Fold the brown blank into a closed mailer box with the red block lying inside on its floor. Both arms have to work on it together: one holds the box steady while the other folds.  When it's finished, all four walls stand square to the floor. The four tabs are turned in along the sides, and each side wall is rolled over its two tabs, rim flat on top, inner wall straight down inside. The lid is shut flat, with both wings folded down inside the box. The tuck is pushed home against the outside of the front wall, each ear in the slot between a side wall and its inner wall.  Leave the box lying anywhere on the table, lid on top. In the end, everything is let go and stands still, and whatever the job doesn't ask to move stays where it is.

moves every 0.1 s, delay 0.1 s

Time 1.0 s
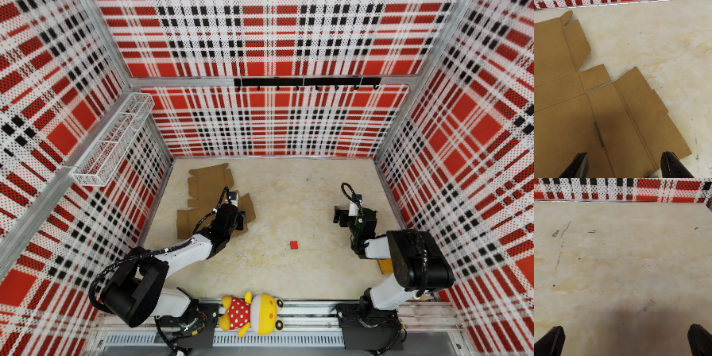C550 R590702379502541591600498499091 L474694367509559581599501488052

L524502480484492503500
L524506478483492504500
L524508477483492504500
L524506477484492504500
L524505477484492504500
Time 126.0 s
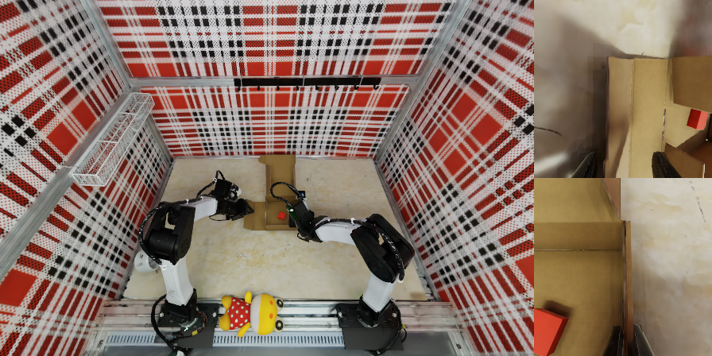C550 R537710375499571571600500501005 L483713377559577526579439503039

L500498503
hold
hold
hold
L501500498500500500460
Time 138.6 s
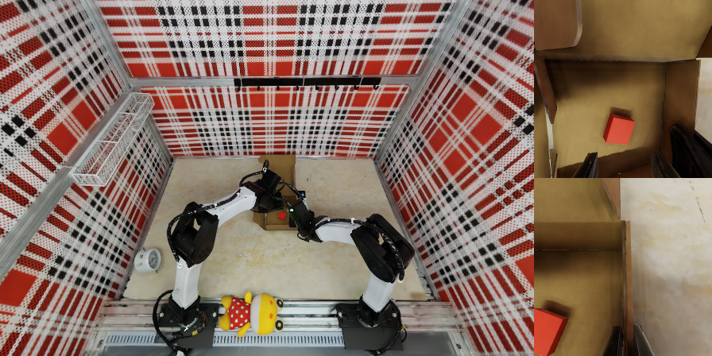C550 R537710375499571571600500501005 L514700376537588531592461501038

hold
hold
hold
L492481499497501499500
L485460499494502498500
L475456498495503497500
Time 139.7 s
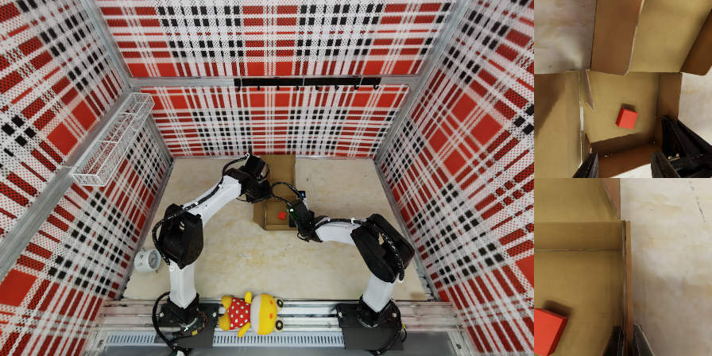C550 R537710375499571571600500501005 L500685380542586529589455504038

L462497487498505495500
L463500488499505494500
L468509488500505494500
L474517490502505493500
L487511493503505494500
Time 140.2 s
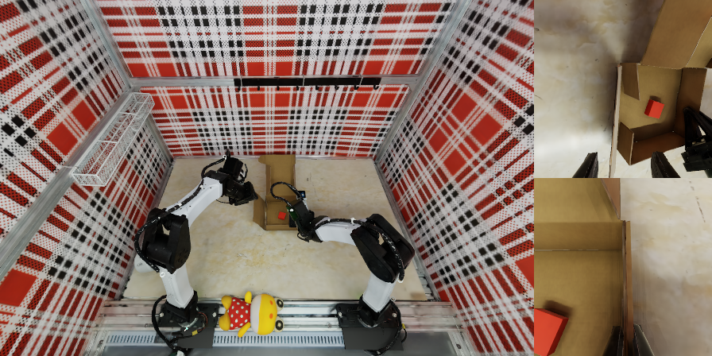C550 R537710375499571571600500501005 L485690377545586525587452507038

L502512496504505494500
L513509499505504494500
L516513498504504495500
L514513496502503496500
L514513496501503496500
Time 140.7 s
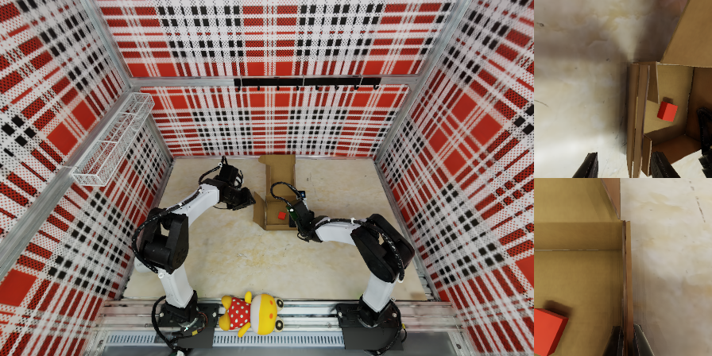C550 R537710375499571571600500501005 L486696378548583527586449503038

L512514495500502497500
L511515494499501497500
L510514494
L509513494
L507513495
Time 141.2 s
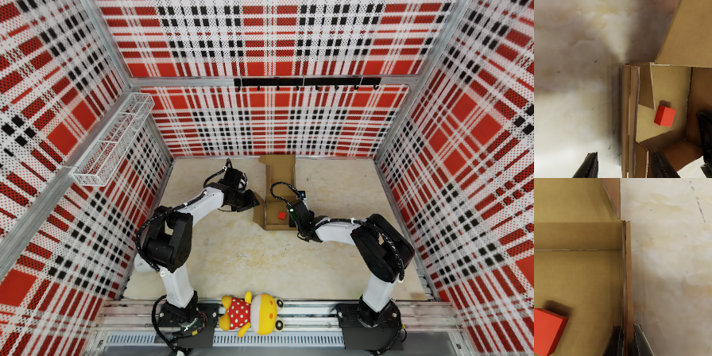C550 R537710375499571571600500501005 L489699378550582528585447502038

L507513494
L506513493
L504511493
L502509493
L500507494
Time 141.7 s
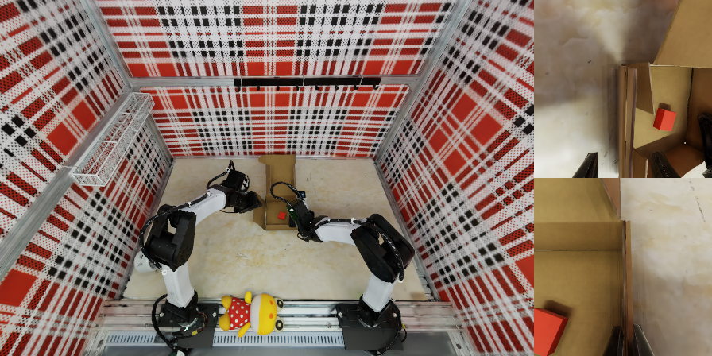C550 R537710375499571571600500501005 L491701378551581528584447502038

L500507493
L500507493
L500506493
L501503496
L501500498
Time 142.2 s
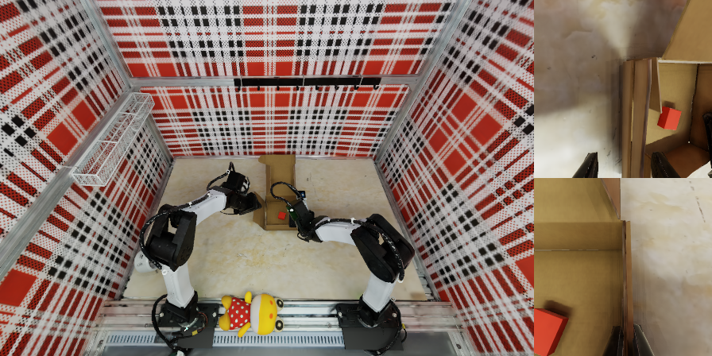C550 R537710375499571571600500501005 L491704377550582527585447503038

L502499499
L501499499
L501499499
hold
hold
hold
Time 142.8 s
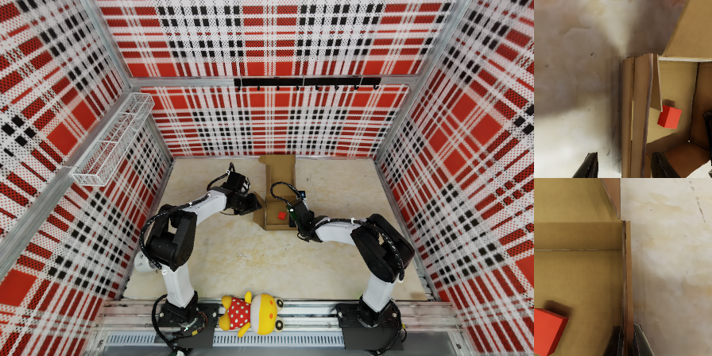C550 R537710375499571571600500501005 L491704376551582527584447502038

L511501501
L521503501
L526500502500500502500
L525496506501499503500
L519487511502497505500
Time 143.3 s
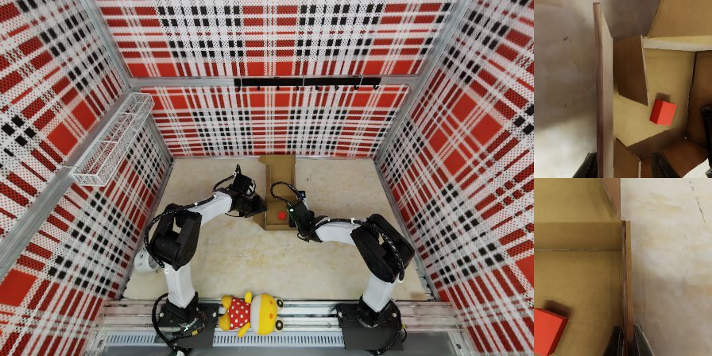C550 R538710375499571571600500501005 L499705374552582524585447500038

L515484511502497506500
L510482508501497508500
L505482505500497509500
L502484503499497509500
L504484503499497507500
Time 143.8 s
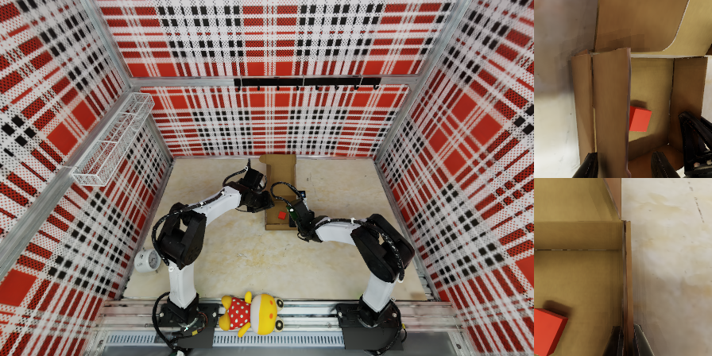C550 R538710375500571571600500501005 L505698376546585526588452500038

L506489502499498506500
L506495501499498506500
L502500501499498506500
L498502502499498505500
L496501503500498504500
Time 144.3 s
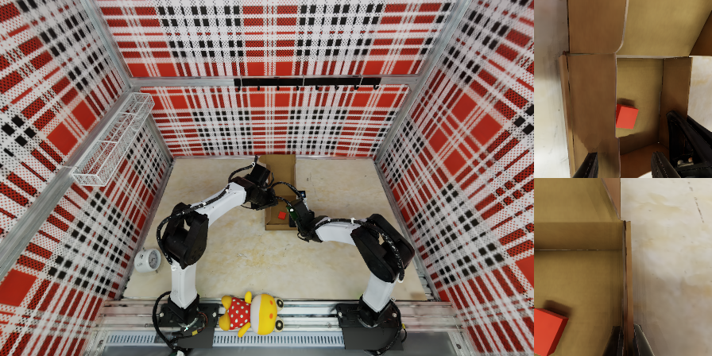C550 R538710375500571571600500501005 L509695376543587525589455500038

L496499504500498503500
L496499504500498503500
L496499504500498502500
L497499504
L497499502
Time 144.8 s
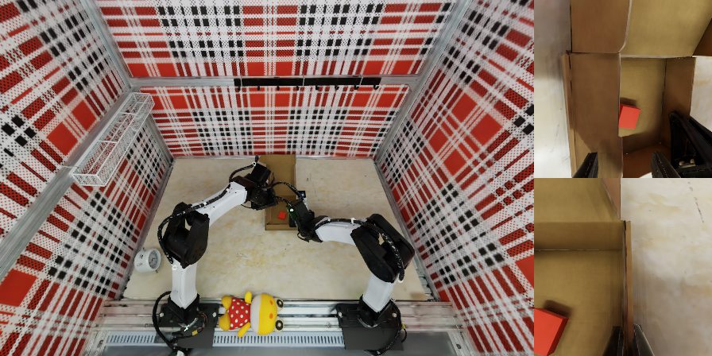C550 R538710375500571571600500501005 L508695376542587525590457501038

L498500502
hold
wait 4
L503500500501499500500
L506500501502499500500
L509502502503499501500
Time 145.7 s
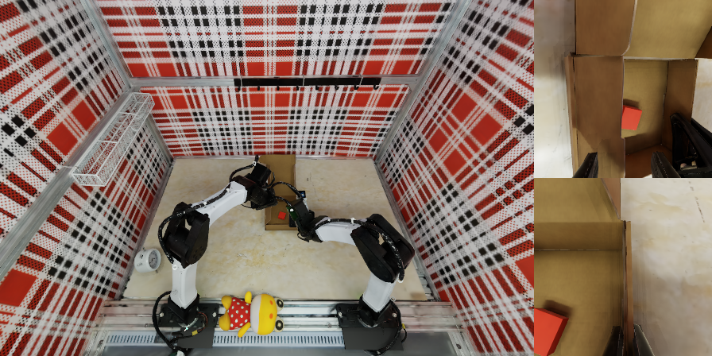C550 R538710375499571571600500501005 L508695377540588526591458503038

L514504501503499502500
L512503502503499501500
L512503503503499501500
L509503504503499500500
L510504505503499501500
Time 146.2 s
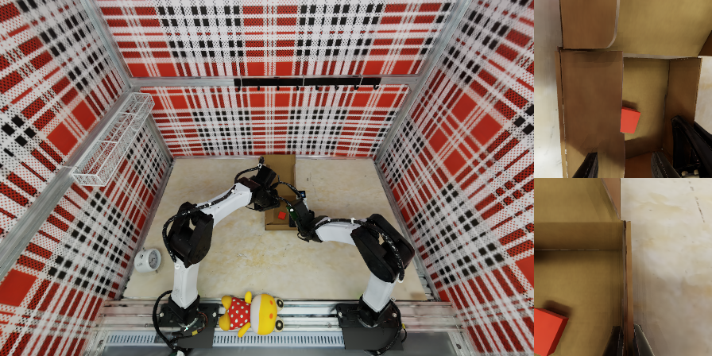C550 R538710375499571571600500501005 L511698376537589527592461503038

L509503504503500500500
L509503504504500500500
L508503503504499499500
L507503503504499499500
L504506502503499499500
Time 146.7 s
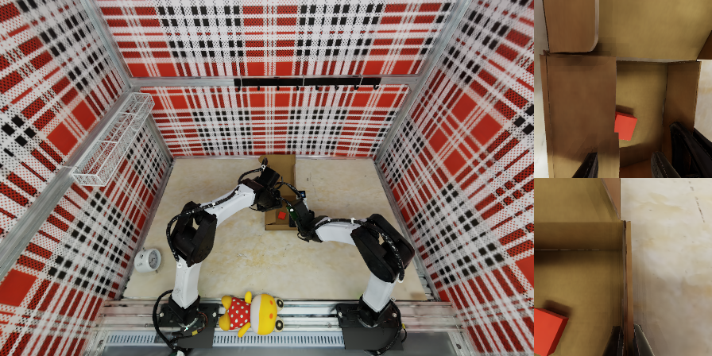C550 R538710375499571571600500501005 L513698377537588530592461502038

L502508501
L500509499
L500508498
L500508498
L500507498
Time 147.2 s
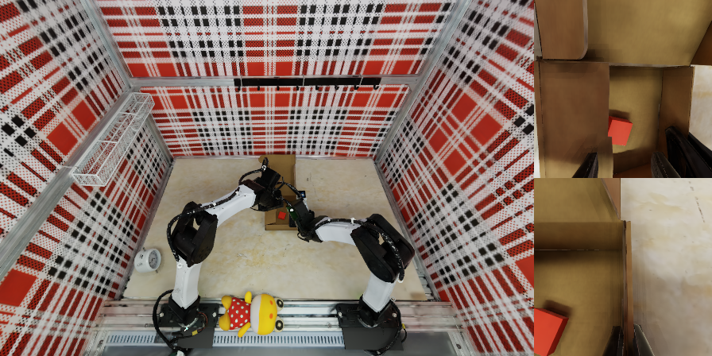C550 R538710375499571571600500501005 L514699378537587531592460502038

L499507498
L499506497
L500504498
hold
hold
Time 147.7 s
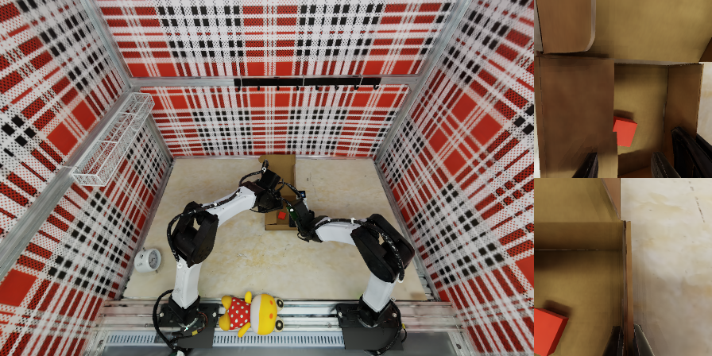C550 R538710375499571571600500501005 L514701377537588531592461502038

hold
hold
hold
L489490500501500504518
L479481500502500508518
L466485500504499514509
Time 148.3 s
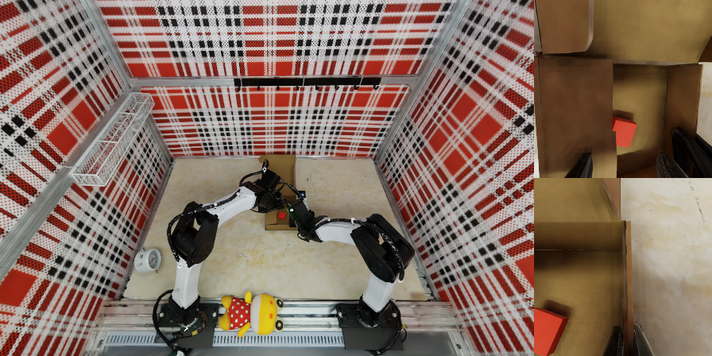C550 R538710375499571571600500501005 L513701377534589531593463503055

L458487500506500517500
L465488502507499514500
L474493502506499511500
L484499502505500507500
L490504501504500505500
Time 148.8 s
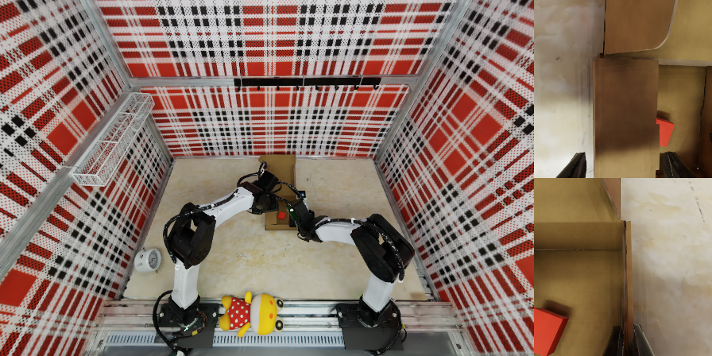C550 R538710375499571571600500501005 L504703376520592535597478502055

L494507501504500503500
L497507504505500502500
L498507505505500503500
L498508504504501505500
L499510503503501506500
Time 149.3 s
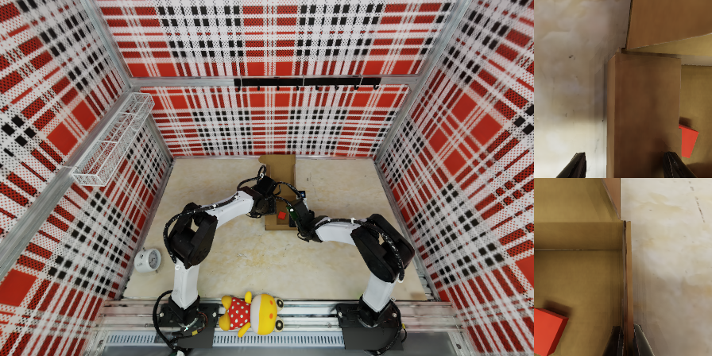C550 R538710375499571571600500501005 L502707377517591538598481503055

L498513502501501507500
L497512501500501507500
L495509501500501507500
L493506502501501508500
L493505502501501508500
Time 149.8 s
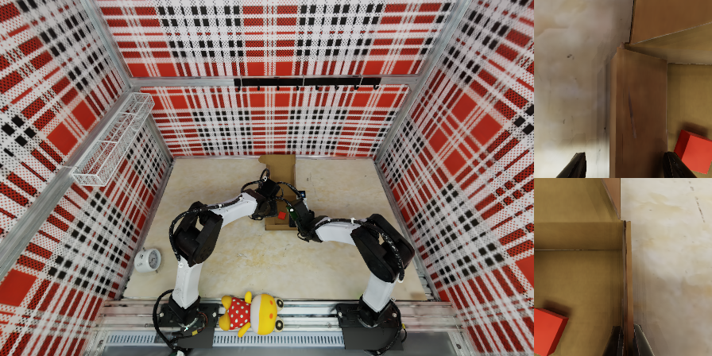C550 R538710375499571571600500501005 L502711377511592538599487503055

L492505501501501509500
L493503501500501507500
L494500501500501506500
L495498501500501504500
L496498501500501504500
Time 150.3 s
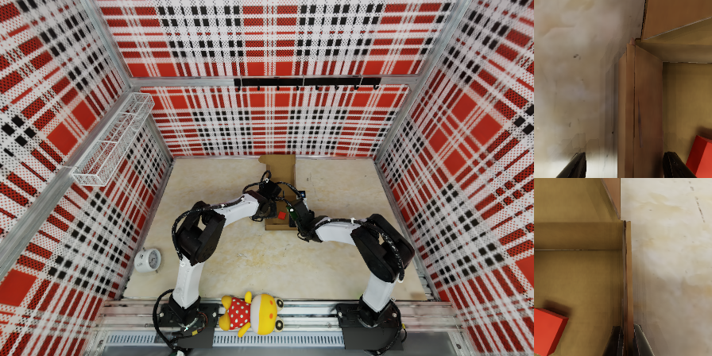C550 R538710375499571571600500501005 L501713377507592539600492502055

L497498501500501503500
L497497501500501503500
L497498501
L498498501
hold
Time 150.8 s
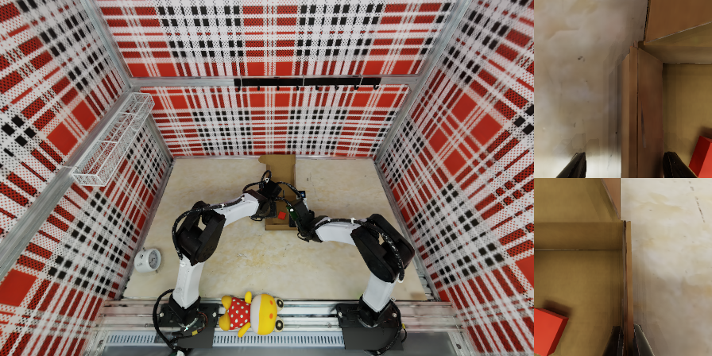C550 R538710375499571571600500501005 L500713377505592539600494502055

hold
hold
hold
L502499500500500502460
L505498500500500504460
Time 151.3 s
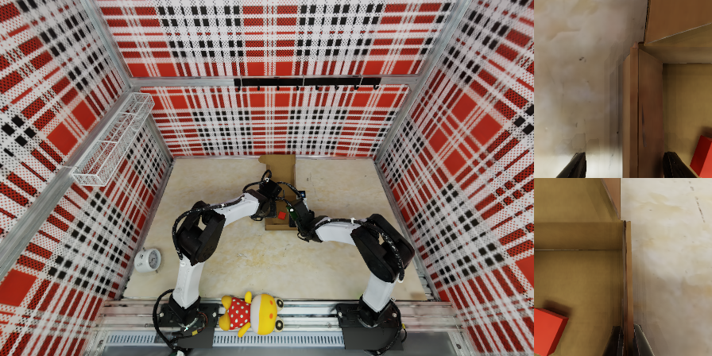C550 R538710375499571571600500501005 L500713377504592539600495501037

L504498500500500504468
L502500499500500503489
L499500498
L502500497
L502500497
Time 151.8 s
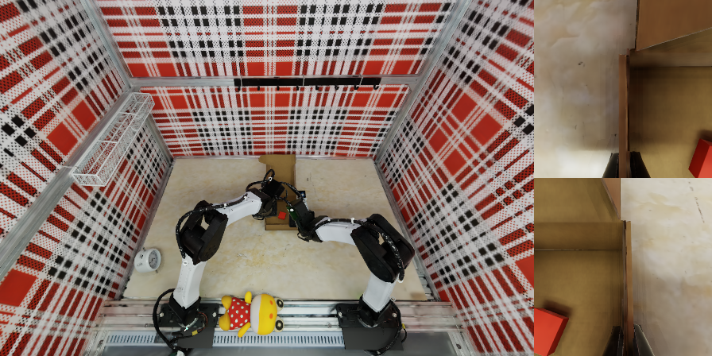C550 R538710375499571571600500501005 L500712378501592539600499501005

L502500498
L501500498499500499506
L502500498
L502500498
L502500498
L501500498
L502500498
L502500498
L501500498
L501500498
L501500498
L501500498
L501500498
L501500498
hold
L501500499500500500535
L500500499500500500535
L499499501501499500520
L496499505
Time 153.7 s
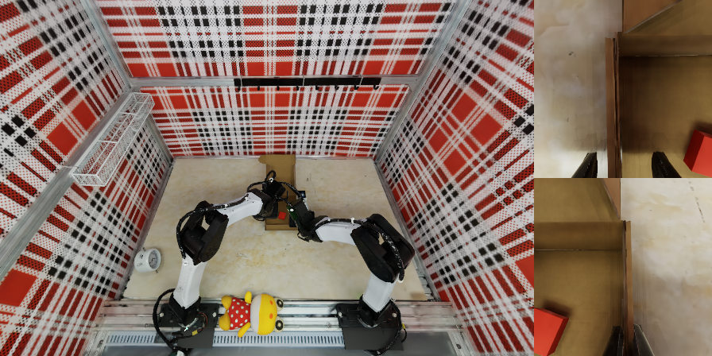C550 R538710375499571571600500501005 L502713375503593537600497499039

L495498506502498501500
L496498505
L497491504
L497485502
L497478501
L499471501
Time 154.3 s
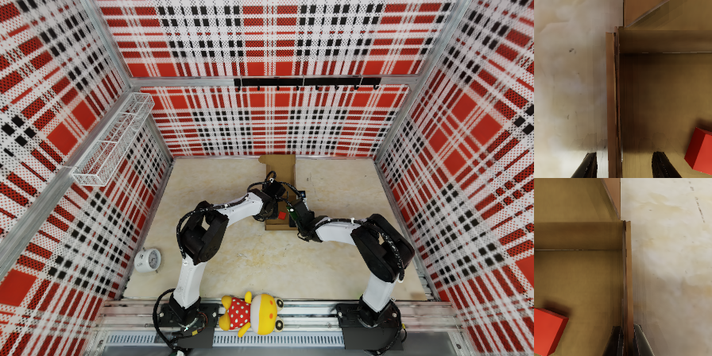C550 R538710375499571571600500501005 L501712375501593536600499500039

L500464502503499500500
L501460503504499499500
L501461503504499499500
L500463502
L502467510510500502500
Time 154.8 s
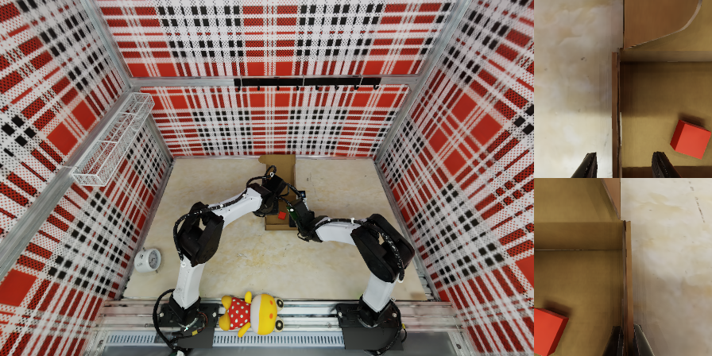C550 R538710375499571571600500501005 L502703376502593537600498501039

L504470517517499504500
L506472524524499505500
L509471530528499504500
L508471533530499504500
L507470534532499504500
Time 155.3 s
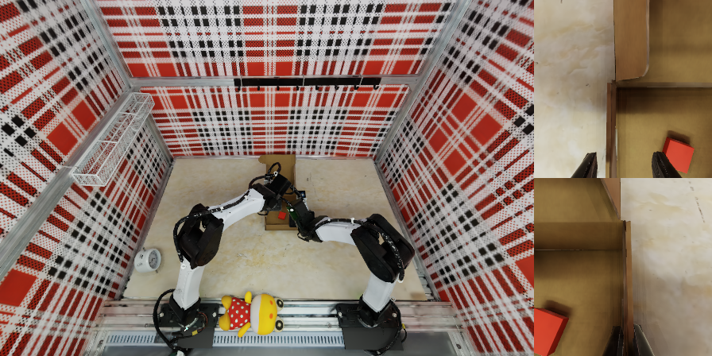C550 R538710375499571571600500501005 L504698382497583555600503502039

L505471539525500503500
L504472543518500502500
L504473547512500500500
L502481550508499500500
L497493545504499502500
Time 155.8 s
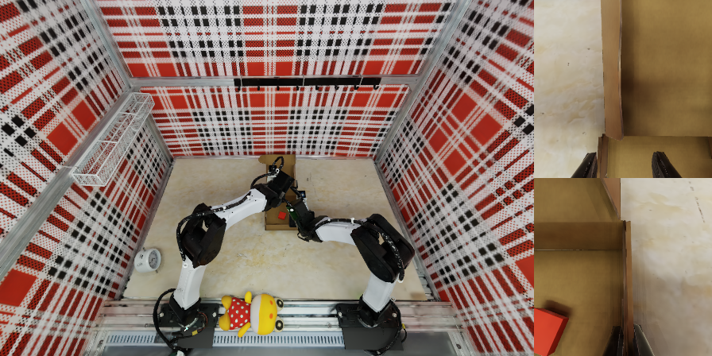C550 R538710375499571571600500501005 L507690396497570571600502502039

L496501537502500503500
L497504528500501504500
L498504520500502503500
L495503514499502502500
L491503509
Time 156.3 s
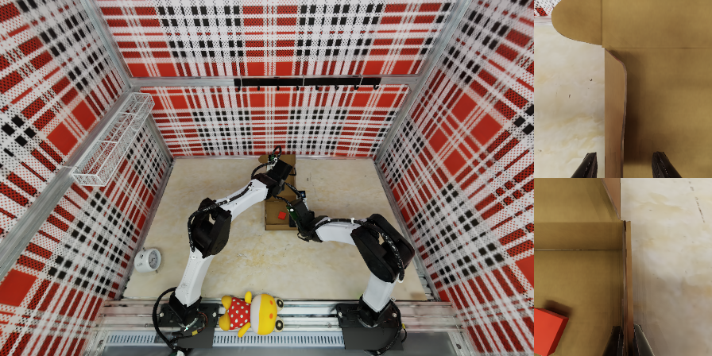C550 R538710375499571571600500501005 L506690406494569572600504504039

L491502508
L492501506
L493501504
L493501503
L492500503
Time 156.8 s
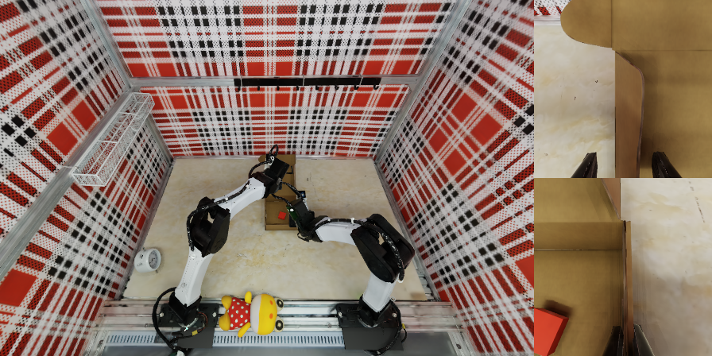C550 R538710375499571571600500501005 L503691407494571570600505504039

L492496504
L492491505503502499500
L495489505504502498500
L497485506504502498500
L500481506505502497500
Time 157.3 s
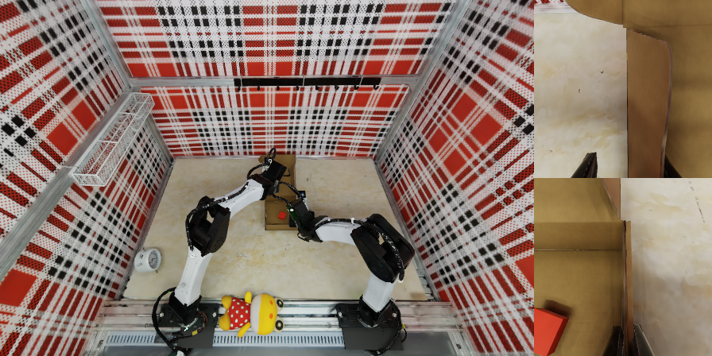C550 R538710375499571571600500501005 L501695406492573568600508503039

L500479507505501497500
L500479507506501497500
L500479507505501497500
L500481506505501498500
L500488504503501498500
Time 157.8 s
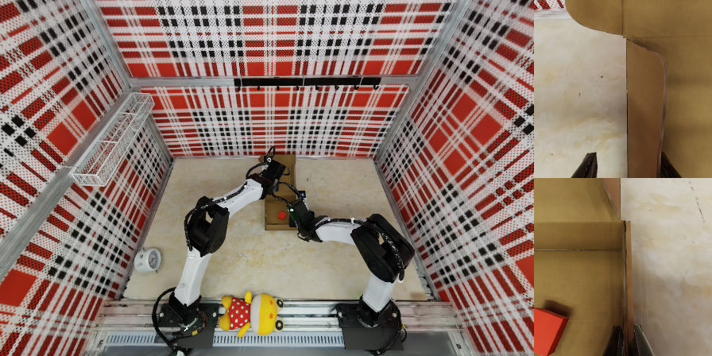C550 R538710375499571571600500501005 L501691407494571571600506503039

L501495502
hold
L500504499
L500504499
L500503499
L500503499
L499503499
L499503499
L499503499
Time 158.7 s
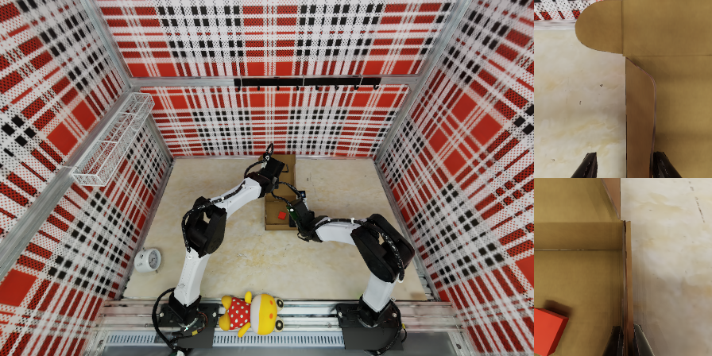C550 R538710375499571571600500501005 L501690408496569572600504502039

L500502500
hold
hold
L496501500500499501534
L493501500500499501534
L490501500500500501519
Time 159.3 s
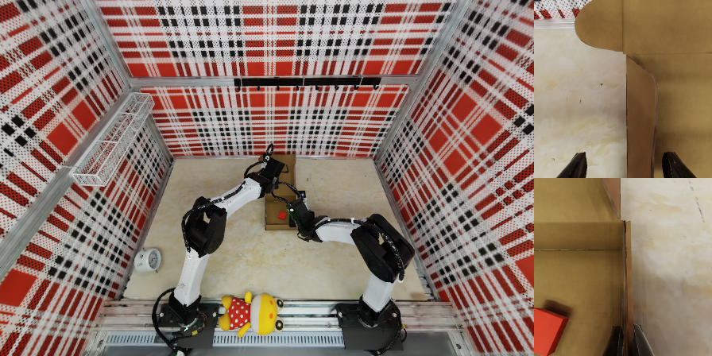C550 R538710375499571571600500501005 L500690407495570571600505502072

L487499500
L488494501
L490489502503500498500
L493487502503500498500
L493489501503501498500
